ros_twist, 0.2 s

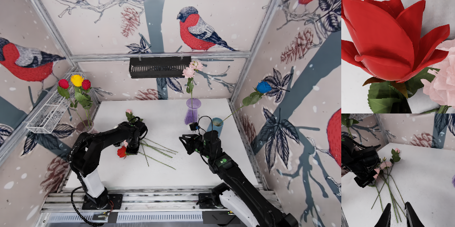R 251 -124 229, 65 68 -33, 63 -73 -26, 23. L 273 180 28, -1 18 -98, 100 -8 -3, 3. Camera -120 -74 871, 64 1 -77, -1 -100 -2

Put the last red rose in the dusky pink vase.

right_twist: {linear: {x: 0.000, y: 0.000, z: 0.000}, angular: {x: 0.00, y: 0.00, z: 0.00}}
right_gripper: {position: 0.024}
left_twist: {linear: {x: -0.002, y: 0.005, z: 0.012}, angular: {x: 0.00, y: 0.01, z: -0.02}}
left_gripper: {position: 0.000}
